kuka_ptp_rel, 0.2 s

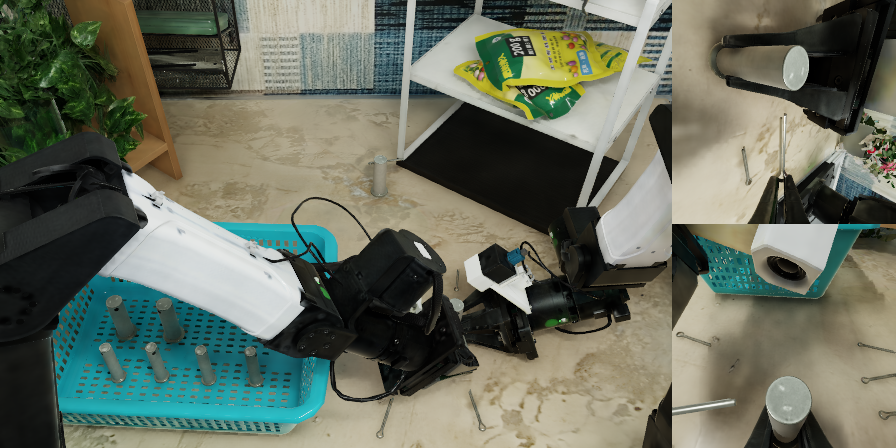R joints 4 110 38 -8 -69 -82, 246 -126 22, -4 94 -35, 100 4 0, 19. L joints -66 104 52 9 7 -79, 167 -126 64, 17 -72 -67, 11 -66 74, 7. Camera -244 0 713, 69 2 -72, 2 -100 -2

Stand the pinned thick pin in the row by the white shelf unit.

R: PTP_REL {A1 0.02, A2 -0.19, A3 0.02, A4 -0.17, A5 0.01, A6 0.04}
R: GRIP(0.0)
L: PTP_REL {A1 -0.08, A2 0.02, A3 0.18, A4 -0.30, A5 -0.14, A6 0.02}
L: GRIP(0.0)
